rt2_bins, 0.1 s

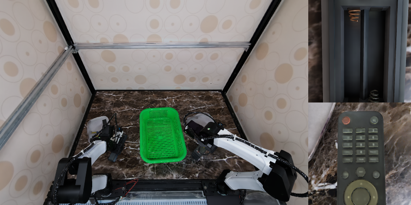R 209 -245 152, 38 -43 -82, -76 -64 -1, 73. L 232 287 17, 32 -11 -94, -33 -94 0, 64. Camera -129 65 881, 65 -1 -76, -1 -100 1

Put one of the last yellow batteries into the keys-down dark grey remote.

0 128 128 128 128 128 128 55 128 128 129 128 128 128 76
